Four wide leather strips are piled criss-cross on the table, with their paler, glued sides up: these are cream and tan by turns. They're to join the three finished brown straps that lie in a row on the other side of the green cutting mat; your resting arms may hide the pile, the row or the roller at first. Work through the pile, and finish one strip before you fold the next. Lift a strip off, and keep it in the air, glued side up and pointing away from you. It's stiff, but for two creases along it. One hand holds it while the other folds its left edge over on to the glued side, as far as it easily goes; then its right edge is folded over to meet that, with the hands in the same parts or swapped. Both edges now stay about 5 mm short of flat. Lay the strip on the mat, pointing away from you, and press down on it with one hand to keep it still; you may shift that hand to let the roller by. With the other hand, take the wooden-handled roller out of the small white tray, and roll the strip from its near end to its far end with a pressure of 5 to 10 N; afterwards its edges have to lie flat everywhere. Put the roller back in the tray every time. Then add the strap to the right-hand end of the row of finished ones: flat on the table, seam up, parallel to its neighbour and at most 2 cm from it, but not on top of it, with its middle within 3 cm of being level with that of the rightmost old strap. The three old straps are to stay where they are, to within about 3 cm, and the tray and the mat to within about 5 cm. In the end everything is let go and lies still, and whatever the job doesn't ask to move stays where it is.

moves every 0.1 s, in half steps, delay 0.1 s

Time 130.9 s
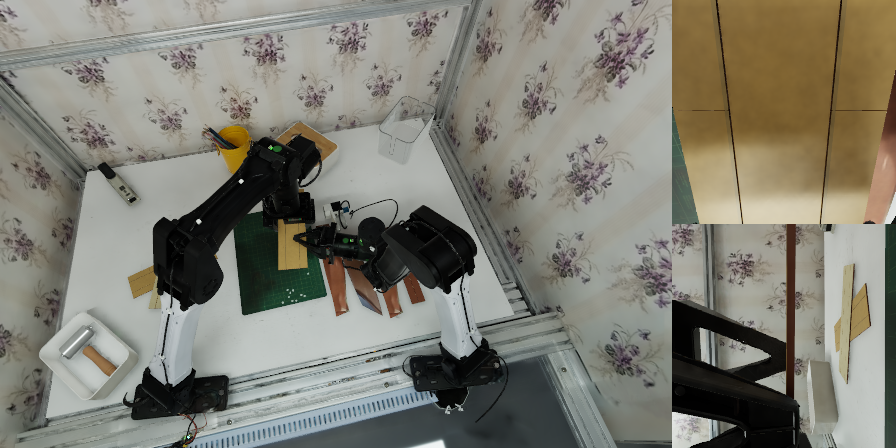C560 R478689349401501516501600499002 L476688356499600500600501509066

L500500500500500500522
L500500500500500500514
R501492504
R501490504
R501490504
R501490504 L500494500501500494500
R501490504 L498486500503498488500
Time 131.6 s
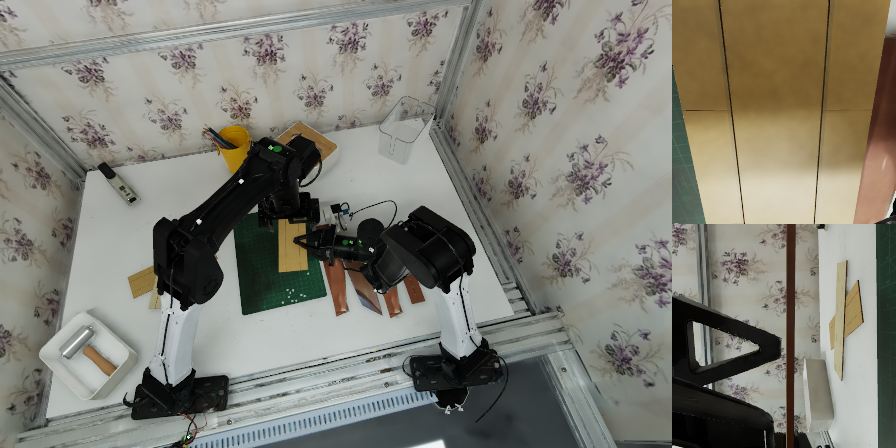C560 R478691348401503515502600498002 L476688356499600500600501509088

R500490502 L498486500508496473500
R500490502 L496476501514494458500
R503488505 L500462510521492441500
R505486507 L514452520527494432500
R510486512 L521454527530494431500
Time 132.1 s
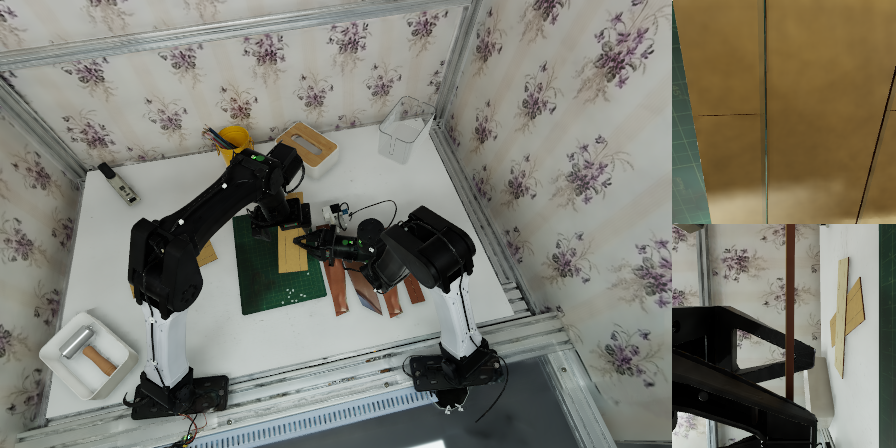C560 R478690347401502514502600498002 L473691353521598500597480516088

R513484515 L522458532532494431500
R516480518 L527460533530494429500
R515478516 L535454535533496425500
R515474514 L539446537533494425500
R515472514 L538440539536494424500
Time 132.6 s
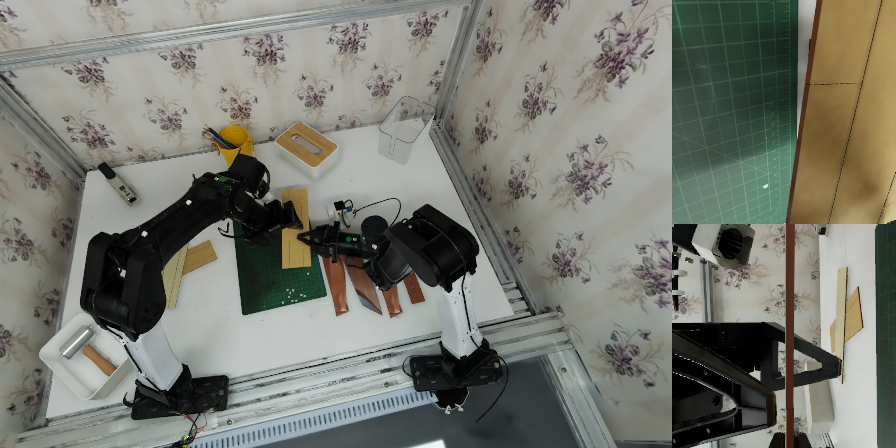C560 R481689350401502516502600498002 L473693354553584511582446520088

R515472514 L538434539536494424500
R515474514 L536430539536494424500
R513476513 L534426538538494422495
R511476513 L531420536538494422495
R510478510 L527416533540494423493
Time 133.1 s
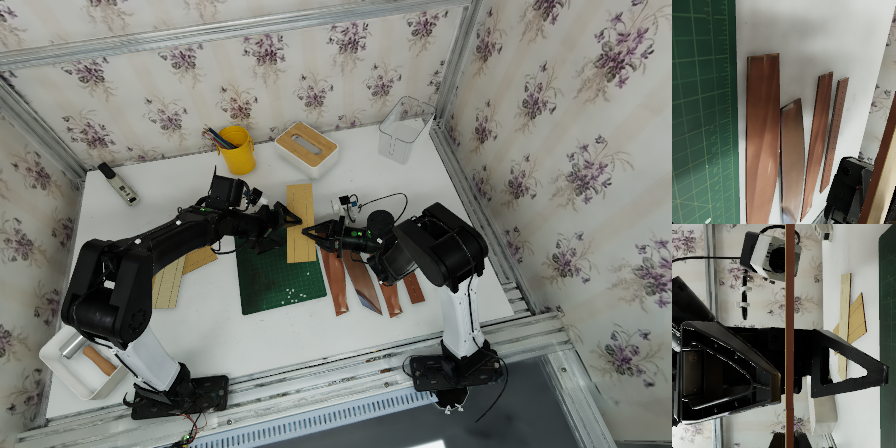C560 R484687353401502516502600498002 L475695356579556524552417522084

R508478510 L523412534542494423493
R506480508 L518416531541496425493
R505480507 L511428523539496429493
R503480505 L507432516536498440493
R503480505 L504428509536498451493
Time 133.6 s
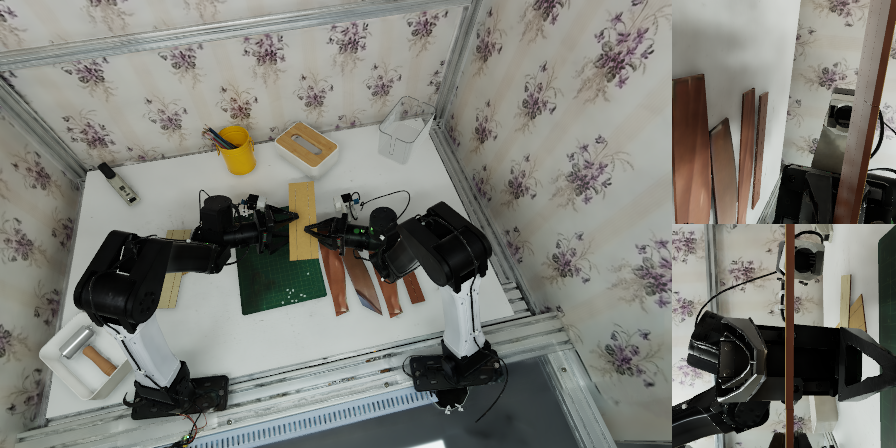C560 R485687353401502515502600498002 L478693360591521535516403516071

R503482505 L503424505535500465493
R503482505 L502426502532502478493
R501484504 L500436500525504487493
R500490502 L498456498518504492493
L498466498515502495493
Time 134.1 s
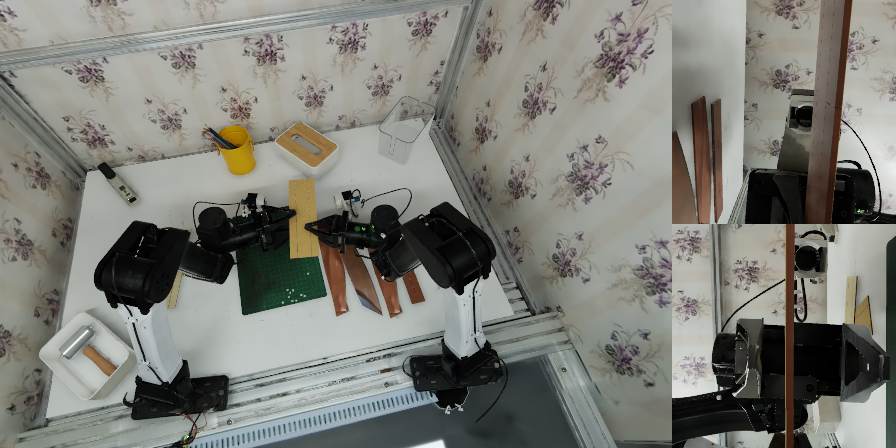C560 R485684354401501515501600499002 L478687361593505537502400508059

L498470498513502497493
L500478498511500498493
L500484500507500497493
L500488500504500499493
L500492500502500500493
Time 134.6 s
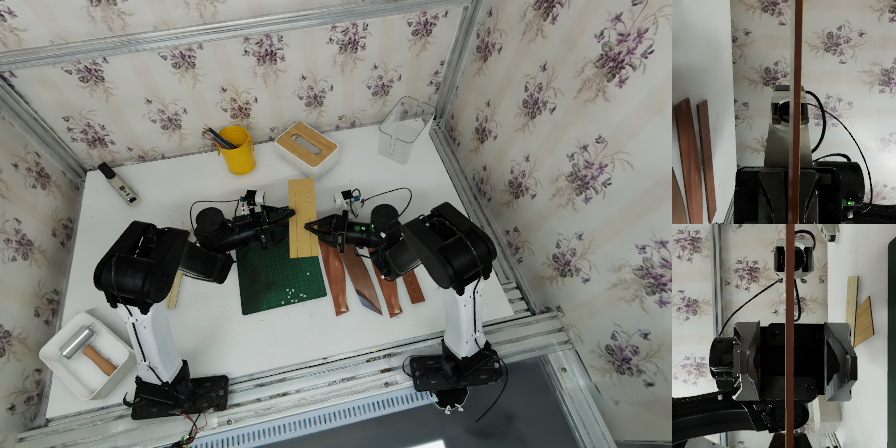C560 R485684354401501515501600499002 L478684361593501536500400503046

L500494500502500500493
L500496500502500500493
L500502502500500500493
L500504500500500502493
L500504500500500502493
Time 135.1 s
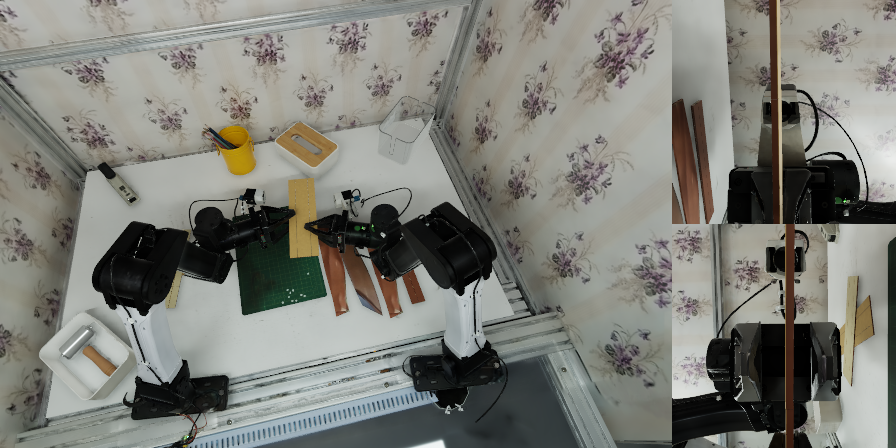C560 R485684354401501515501600499002 L478683361593501536500400502034

L500504500500500500494
hold
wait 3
L494504501
L490504500
L474504498
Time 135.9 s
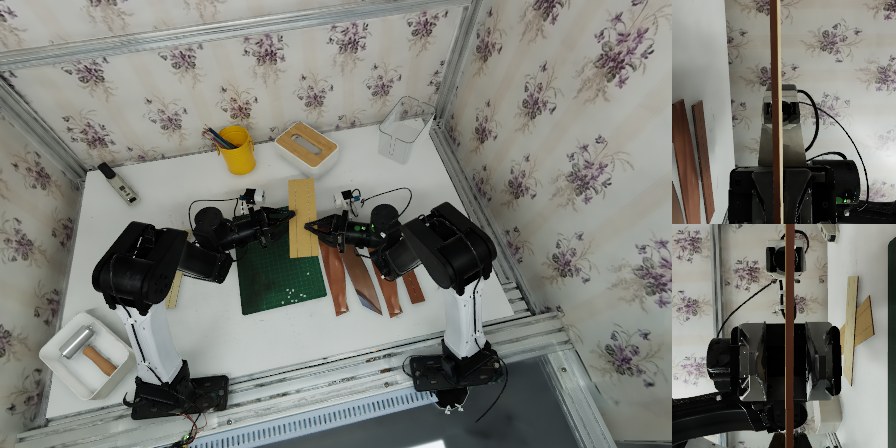C560 R485684354401501515501600499002 L478683361593501536500400501028

L462506496
L461512491
L467516491
L484526488
L492538490
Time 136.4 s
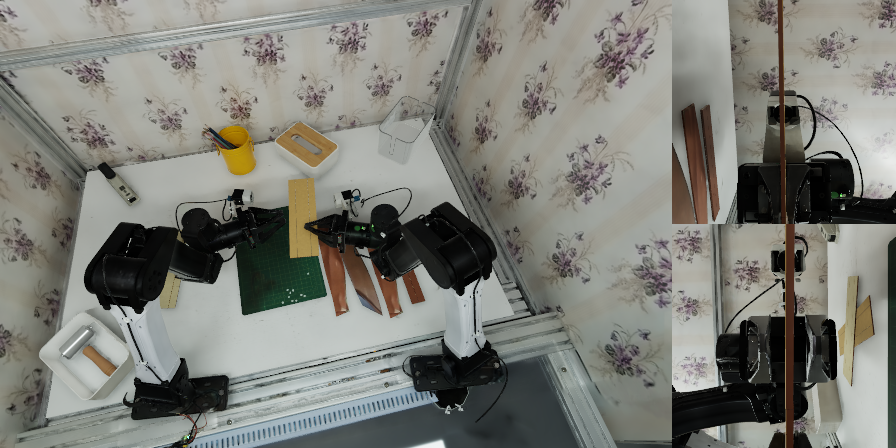C560 R485684354401501515501600499002 L470684361593500538500400500028

L500550492
L504552493
L513536497
L519524496
L525512499
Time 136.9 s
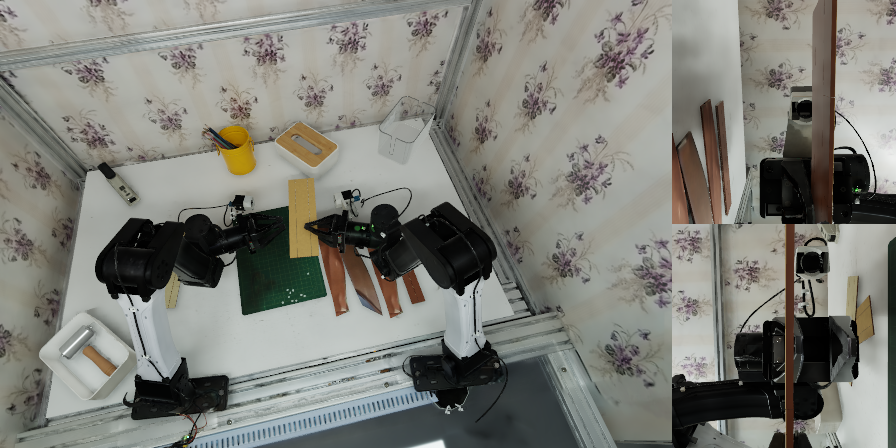C560 R485684354401501515501600499002 L470690360593500537500400501028

L530508503
L528504504
L523498509
L514500511
L508500512
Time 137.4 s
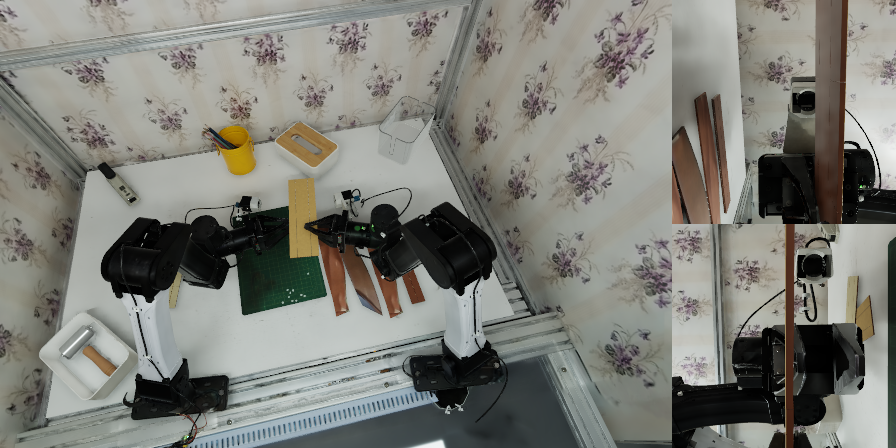C560 R485684354401501515501600499002 L474690359594500535500400501028

L506500510
L506500510
L506500510
L506500510
L505500507
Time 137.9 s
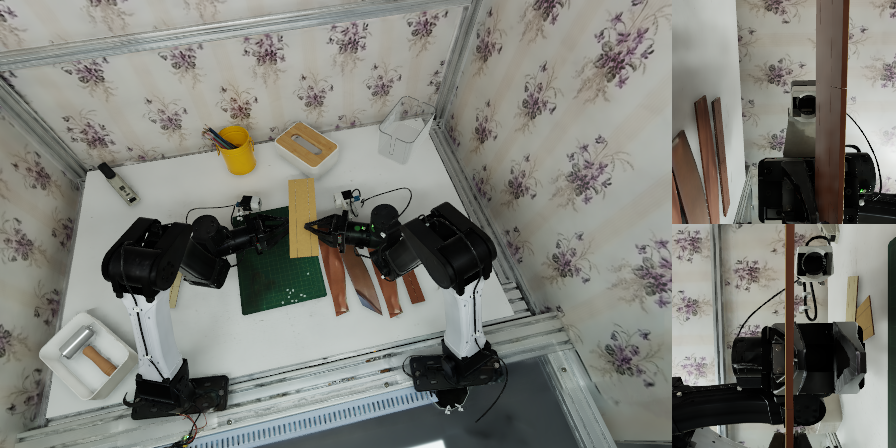C560 R485684354401501515501600499002 L475690360593500536500400501028

L503502503
L502502502
hold
hold
hold
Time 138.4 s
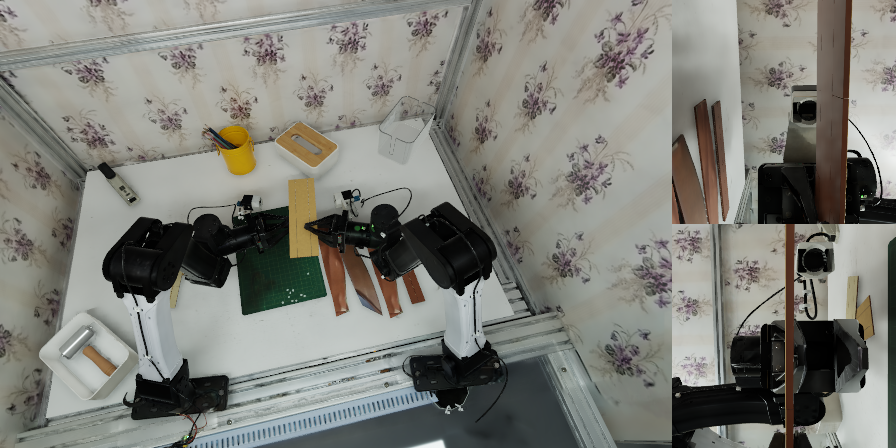C560 R485684354401501515501600499002 L475690361593501537500400501028

hold
L500494498
L498488498
L500482498
L500474498
L500470498
L502474498
L504480499
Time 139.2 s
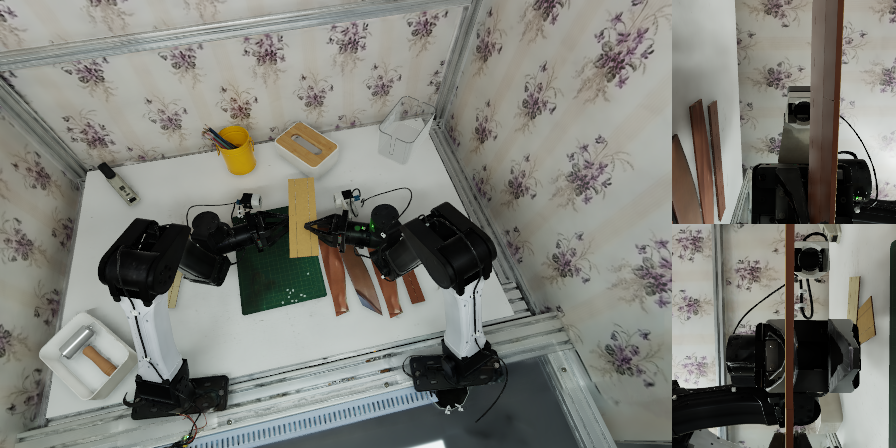C560 R485684354401501515501600500002 L475688361593501536500400503028

R500506500 L504482499
R500506500 L504482499
R500506500 L502482498
R500506500 L502482498
R500506500 L500482500
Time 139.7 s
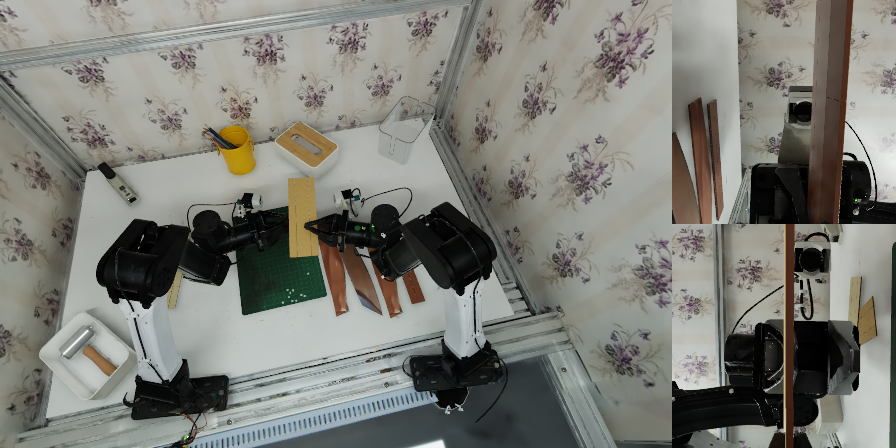C560 R485684354401501515501600500002 L476688361593502536501400504028

R500506500 L500482500
R500504500 L500482498
R500504500 L500486498
R500504500 L500490500
R500504500 L500494500
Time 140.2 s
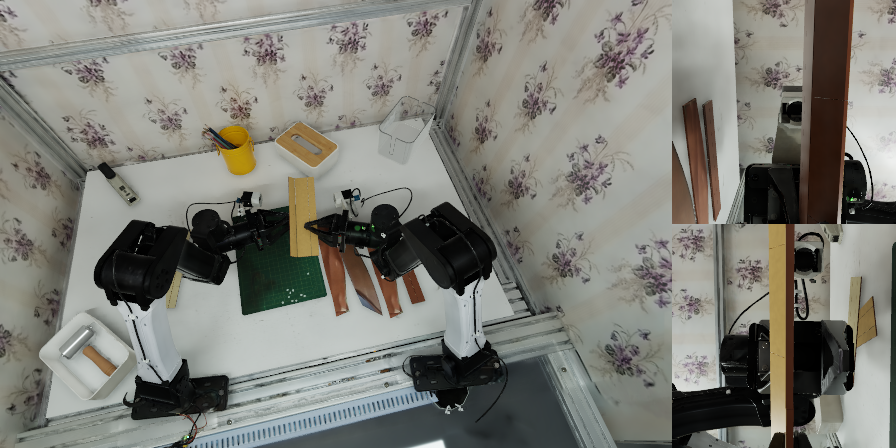C560 R485684354401501515501600500002 L476686361593501537500400503028

R500504502
hold
hold
hold
hold
